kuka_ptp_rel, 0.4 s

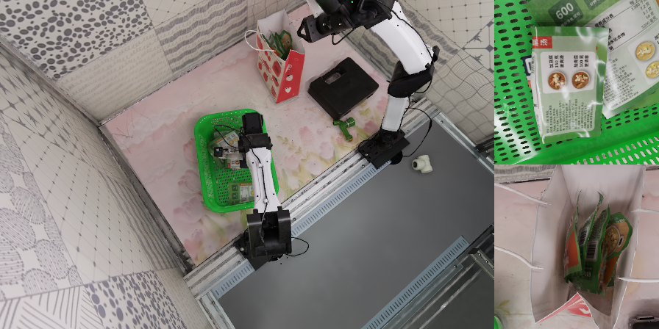R joints 29 109 142 -86 17 30, 394 -137 368, 64 3 -77, -7 -99 -9, 30. L joints -30 76 58 -58 -9 -84, 246 195 122, 26 0 -96, 79 -57 22, 0. Camera -15 389 1033, 24 -19 -95, -59 -81 1

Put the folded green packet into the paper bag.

R: PTP_REL {A1 -0.12, A2 -0.05, A3 0.33, A4 -0.33, A5 -0.06, A6 -0.32}
R: GRIP(29.8)
L: PTP_REL {A1 9.66, A2 14.64, A3 9.83, A4 -7.65, A5 17.47, A6 9.56}
L: GRIP(79.9)
